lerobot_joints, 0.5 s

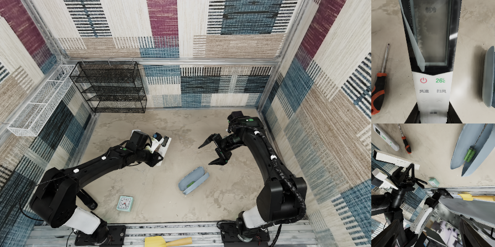R joints 8 86 81 -81 -48 50, 250 -149 238, -5 74 -67, -69 -51 -52, 76. L joints -30 89 56 -21 16 1, 315 72 108, 34 -51 -79, -63 -75 22, 28. Camera -114 -61 890, 64 0 -77, -2 -100 -1
{"right_j1.pos": 7.5, "right_j2.pos": 85.8, "right_j3.pos": 81.5, "right_j4.pos": -81.3, "right_j5.pos": -48.0, "right_j6.pos": 50.0, "right_grip.pos": 82, "left_j1.pos": -30.0, "left_j2.pos": 88.7, "left_j3.pos": 55.5, "left_j4.pos": -21.3, "left_j5.pos": 15.6, "left_j6.pos": 1.0, "left_grip.pos": 30}

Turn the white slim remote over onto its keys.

{"right_j1.pos": 7.5, "right_j2.pos": 85.8, "right_j3.pos": 81.5, "right_j4.pos": -81.3, "right_j5.pos": -48.0, "right_j6.pos": 50.0, "right_grip.pos": 82, "left_j1.pos": -23.7, "left_j2.pos": 81.8, "left_j3.pos": 36.8, "left_j4.pos": 15.4, "left_j5.pos": 25.0, "left_j6.pos": 16.4, "left_grip.pos": 17}
